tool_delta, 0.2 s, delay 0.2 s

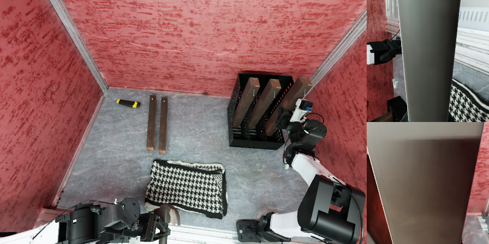R 434 622 445, 6 13 99, 100 5 -7, 35. L -65 642 -4, 76 63 -15, -64 77 -2, 28. Camera 853, -1 85 52, 100 1 0

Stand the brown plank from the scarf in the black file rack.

R468504515498512495465 L500500500500500500472
